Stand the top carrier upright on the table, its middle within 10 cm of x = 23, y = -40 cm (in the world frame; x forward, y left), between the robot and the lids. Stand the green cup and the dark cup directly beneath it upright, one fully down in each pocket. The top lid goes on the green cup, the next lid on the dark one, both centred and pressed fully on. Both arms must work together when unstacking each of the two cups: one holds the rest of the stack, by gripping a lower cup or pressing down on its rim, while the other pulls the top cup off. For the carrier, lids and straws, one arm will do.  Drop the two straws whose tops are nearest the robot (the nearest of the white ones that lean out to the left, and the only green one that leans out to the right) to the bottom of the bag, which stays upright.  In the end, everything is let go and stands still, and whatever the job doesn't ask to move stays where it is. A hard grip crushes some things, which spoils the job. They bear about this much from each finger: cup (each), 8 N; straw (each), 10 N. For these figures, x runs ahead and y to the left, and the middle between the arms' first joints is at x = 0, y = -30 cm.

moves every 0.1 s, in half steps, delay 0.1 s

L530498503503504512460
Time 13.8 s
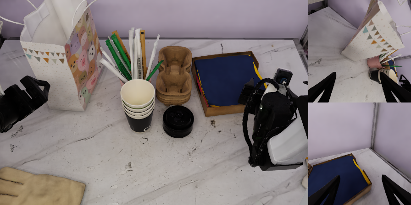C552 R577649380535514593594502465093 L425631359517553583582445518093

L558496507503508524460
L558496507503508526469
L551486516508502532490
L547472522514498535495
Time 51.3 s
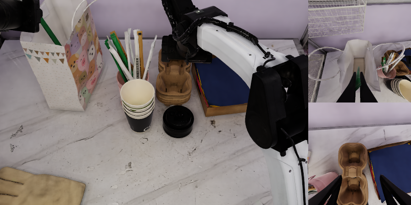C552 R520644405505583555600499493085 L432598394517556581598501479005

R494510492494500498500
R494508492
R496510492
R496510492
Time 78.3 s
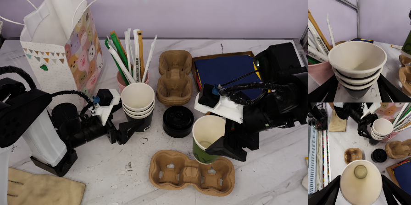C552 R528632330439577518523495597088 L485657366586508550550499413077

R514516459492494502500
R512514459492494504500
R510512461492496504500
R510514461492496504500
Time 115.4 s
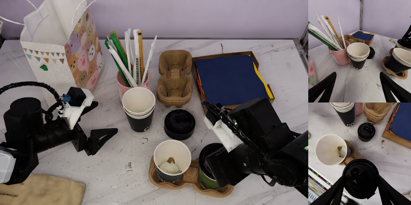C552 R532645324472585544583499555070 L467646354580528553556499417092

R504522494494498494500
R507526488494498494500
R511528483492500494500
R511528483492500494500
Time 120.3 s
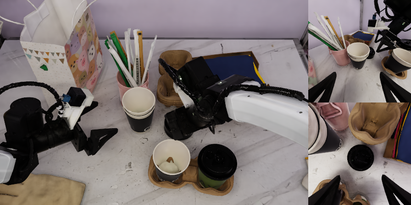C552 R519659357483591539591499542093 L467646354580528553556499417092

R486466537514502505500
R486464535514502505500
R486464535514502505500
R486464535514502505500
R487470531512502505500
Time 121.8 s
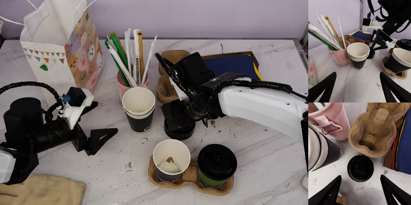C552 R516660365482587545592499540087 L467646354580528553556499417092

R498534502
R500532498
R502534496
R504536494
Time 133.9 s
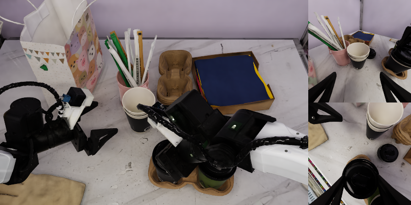C552 R506647329463586536568499574071 L467646354580528553556499417092

R508508494496500494523 L505442520494476494495
R504504496496500496516 L505430524496472492495
R504498496 L506428532496464490495
R504494500 L502452538487456489495
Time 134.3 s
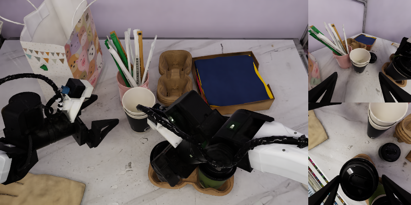C552 R505649328463587533567500574093 L469636356576525560563498422085

R506466502508500504500 L500466542483450489495
R508440502515500511500 L496464546485446487495
R528420503519510513500 L492462548487444487495
R540402508523518517500 L490464549489444486495
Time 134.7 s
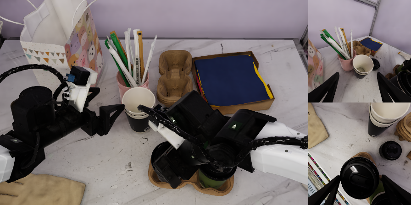C552 R507647326463587533567501574093 L471633359565527571575490435079

R535412512521518517500 L488476539491454488495
R549422516515526511500 L488484537492456490495
R559428517510530510500 L488488535492456490495
R561426519510532508500 L492484532492460490495
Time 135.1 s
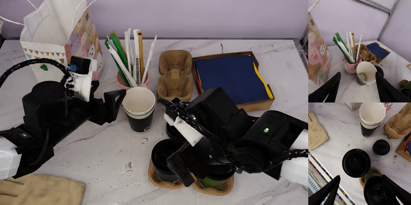C552 R516640325466586539574499567093 L472630365549528582587484453071

R565414519514534509500 L494480532494458490495
R567412517514536509500 L492480534493456488495
R565420517514534509500 L493484530494460490495
R569420515512536507500 L491486530494460490495
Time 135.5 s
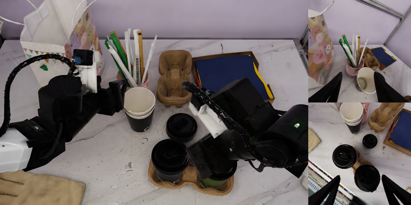C552 R527634326473586544585499553093 L473627369536528589592478469064

R573420513512536507500 L489486529494458490495
R569422513512534507500 L493486526494460490495
R567424511514532505500 L493488524494462492495
R561428509514528505500 L491490520494464492495
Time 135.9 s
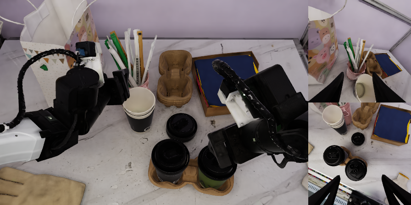C552 R539628327482586547593499537093 L474625373523529593595473485057

R555432509514526505500 L489492519494466494495
R547436510516522505500 L491494514494470496495
R528442509516514505500 L490498510496476498495
R514448509518506505500 L493496512494472496495
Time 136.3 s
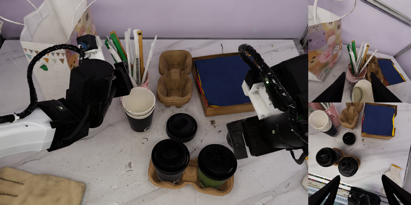C552 R547625327489587547597499525093 L474623376512531594595470497050

R504452510518502505500 L495494516494468494495
R501454512520500505500 L499490518494466494495
R499452512520500505500 L494496510496474496495
R497452514522500507500 L490500506494474498495
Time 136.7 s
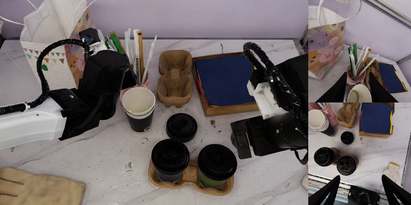C552 R548625327490588547597498524093 L475621379504533594594466508043

R497452514522500507500 L488502507494474500495
R497458514520500505500 L495496512494472498495
R497470514514500503500 L495496512494472498495
R499486512508500502500 L492500506496476500495
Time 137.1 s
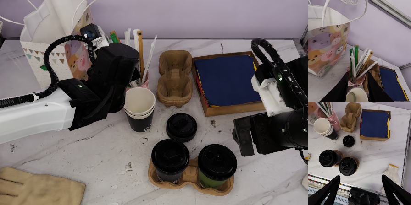C552 R548620327488584553597499524093 L475620381495535594591463518036

R500496508 L490504498496482502495
R500500506 L490508494498488506495
L492504494498492506495
L496500496500494506500
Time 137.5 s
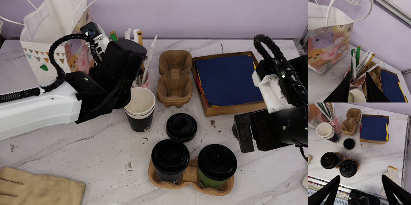C552 R547618328487582555597499524093 L475621381490537592589463525028

L496500496500494504500
L498500498500494504500
hold
hold
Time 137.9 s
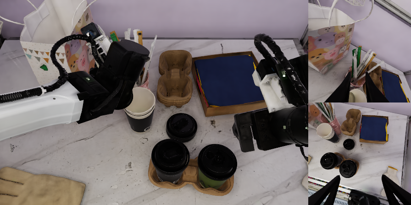C552 R548618329487582555597499524093 L474621381487537592589464527027

hold
hold
hold
hold
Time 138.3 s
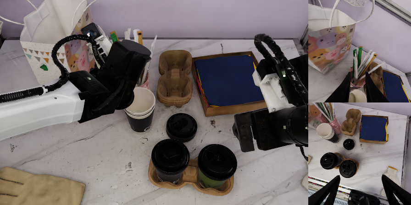C552 R548618329487582555597499524093 L474621381486537592589465528027

hold
L501526514
L499552526
L498574536
L495566528
L494548534
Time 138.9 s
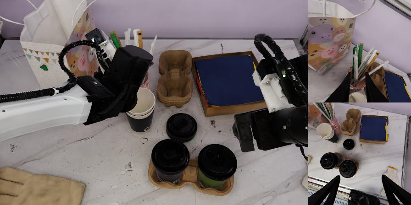C552 R548618329487582555597499524093 L474630384484538591590466529027

L496526540504506496500
L496520542504506496500
L498522534502506498500
L499518530500506498500
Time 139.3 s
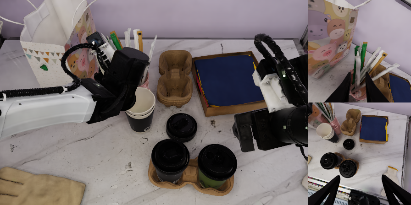C552 R548618329487582555597499524093 L473633389484537592589465529027

L501512526500506498500
L501508528
L501504528
L501502528502504498500
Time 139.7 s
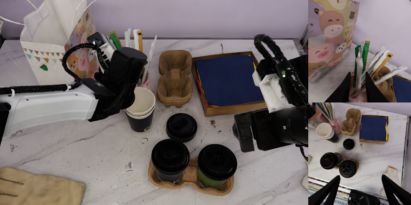C552 R548618329488582555597499524093 L473636392485537591589466529027

L501502526502504498500
L501502526502504498500
L501502520502506498500
L501500514502506498500
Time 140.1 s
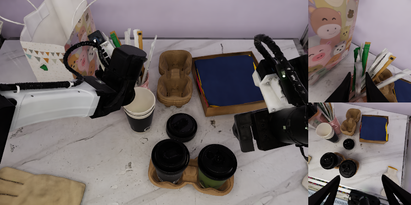C552 R548618329488582555597499524093 L472637395485537591589466529027

L502498510502506498500
L502498508
L500500508
L500500508
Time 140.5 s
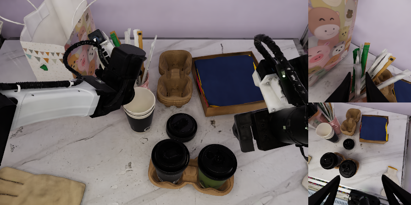C552 R548618329488582555597499524093 L473636395486537592590465528027

L500500506
L500502504
L500504500
L500506500
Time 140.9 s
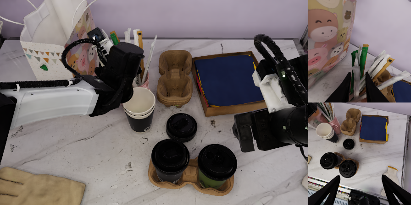C552 R548618329488582555597499524093 L473635396488536592590464526027

L498506498
L496506498
L496506498
L498506498
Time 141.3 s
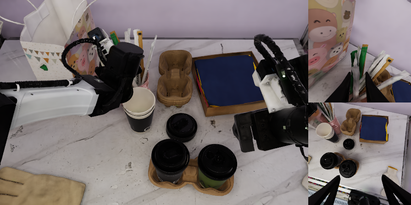C552 R548618329488582555597499524093 L473636396488536592590464526027

L498504498
hold
hold
hold
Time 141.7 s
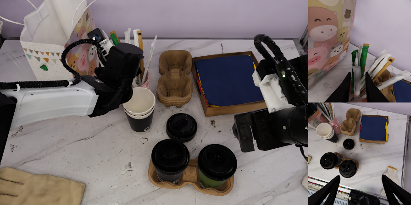C552 R548618329488582555597499524093 L473636396488537592590464526027

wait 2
L500500500500498500495
L500500500500498500495
L500500500500498500495
L500500500500498498495
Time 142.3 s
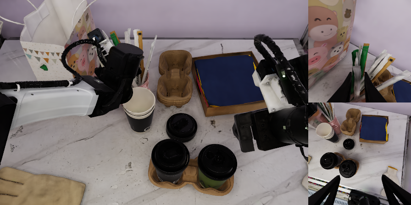C552 R548618329488582555597499524093 L473636396488537592590465526022

L500498500500500498495
L500498500500500500495
L500498500500500500495
L500498500500500500495
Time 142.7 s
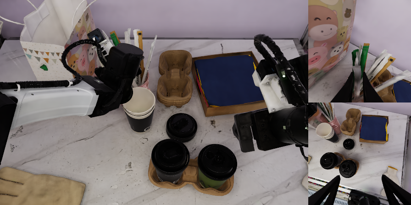C552 R548618329488582555597499524093 L473636396488537592590465526014

L500498500500500500495
L500498500500500500495
L500498500500500500495
hold
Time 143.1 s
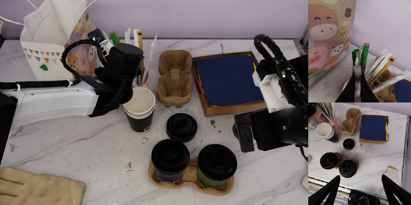C552 R548618329488583555597499524093 L473637396487537592590465526006

hold
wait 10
L516480491510508510500
L529464485519518519500
L537446476527524529500
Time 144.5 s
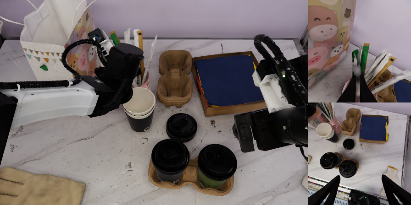C552 R548618328488583555597499524093 L473636396488536593591466525004

L543432468532528535500
L540408466532526535500
L534386464534522532500
L528370465535520530500
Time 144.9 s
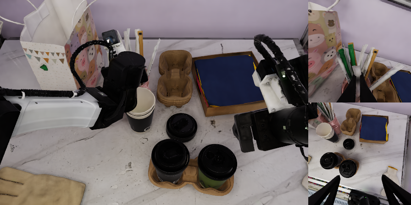C552 R548618328488583555597499524093 L481629392497523597598481507004

L522370461533520528500
L516372451533524528500
L515376443535530526500
L509372439533536524500
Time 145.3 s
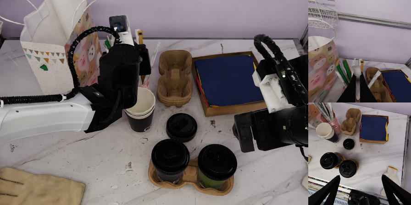C552 R548618328488583555597499524093 L483611387505508600600494495004

L507366440533540520500
L482362457523538515500
L459366474513534511500
L438378493500528510500
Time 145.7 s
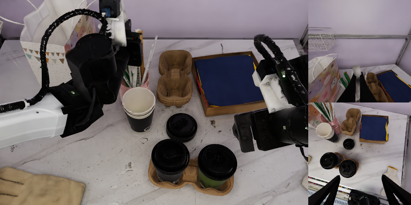C552 R548618328488583555597499524093 L480590380521497598598501479004

L430384503492524508500
L434396501486526509500
L436410501482528509500
L430428505478526509500
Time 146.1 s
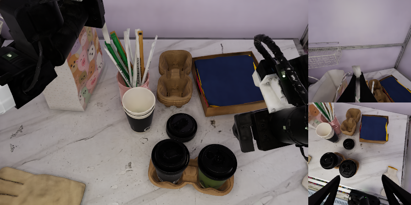C552 R548618328488583555597499524093 L465567384525496597597502475004

L424438510478524507500
L433466513480518505500
L443494521482512505500
L457520528482510505500
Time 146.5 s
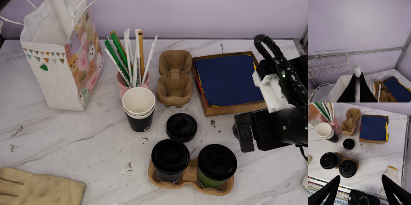C552 R548618328488583555597499524093 L448552386527500596596501473004

L473528527484508503500
L475516523490506500500
L479502515498504500500
L475492513
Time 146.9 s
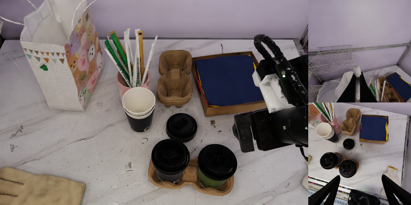C552 R548618328488583555597499524093 L441557392526508596597501474004

L477490513502502500500
L483490511
L488490509502502500500
L490494506
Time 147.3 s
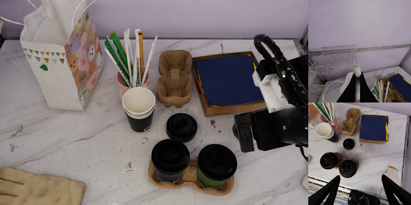C552 R548618328488583555597499524093 L436556394524508597597501476004

L492494506
L490494508502502500500
L490492508
L494492506
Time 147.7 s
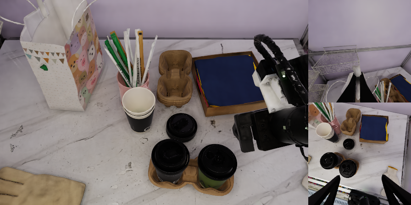C552 R548618328488583555597499524093 L434556395522508597597500477004

L500494502
L504494500
L506494500504504500500
L506494500504504500500
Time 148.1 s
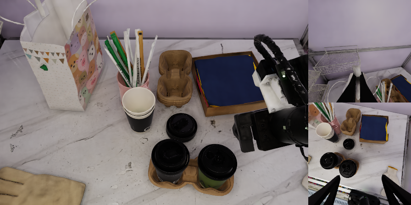C552 R548618328488583555597499524093 L433556395522508597597500478004

L506494500
L506494500
L504494500
L502494500
L502496500
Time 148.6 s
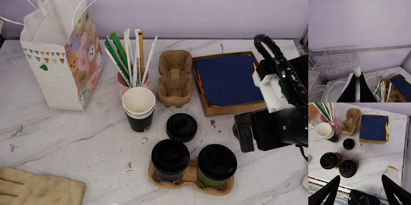C552 R548618328488583555597499524093 L434555395524507597597500476004

hold
hold
L500504500
L500506500
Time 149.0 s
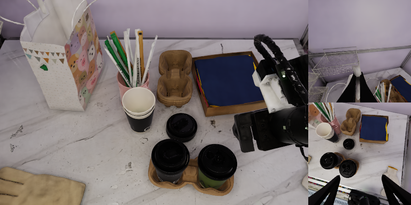C552 R548618328488583555597499524093 L434555395524506597597501476004

L500506500
hold
hold
hold
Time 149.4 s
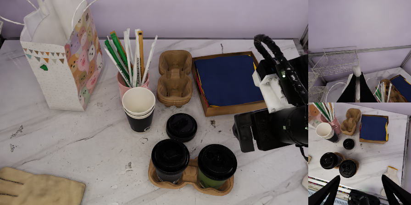C552 R548618328488583555597499524093 L434555396524507597597500476004

hold
L500528508
L501556516
L501576522498498500500
L501568522
L501550520508498500500
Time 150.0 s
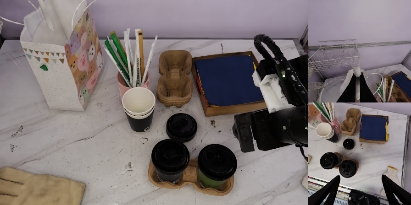C552 R548618328488583555597499524093 L434569399524512596597500476004

L501544518510498500500
L501546520510496500500
L501552524510496500500
L499552526508496500500
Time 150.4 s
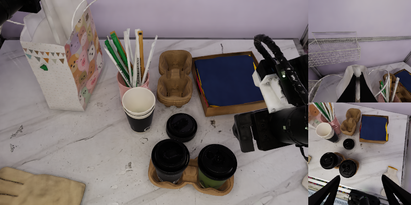C552 R548618328488583555597499524093 L434581401524513596597500476004

L497536524508496500500
L499532524506496500500
L499526520506496500500
L499526518506496500500
